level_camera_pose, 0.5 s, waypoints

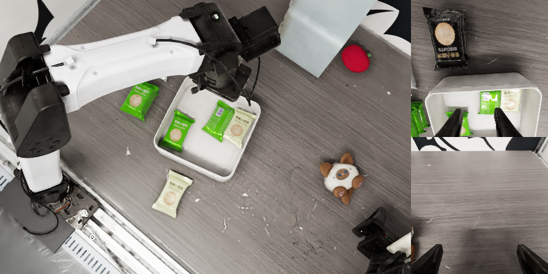R 391 710 -10, 58 49 65, 76 -2 -66, 85. L 33 659 277, 8 99 15, 88 1 -48, 36. Camera 763, 0 97 24, 100 0 0
R598678247558549565576498434085 L508665319508599515588501452036

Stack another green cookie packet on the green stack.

L508674307508598517589501454024
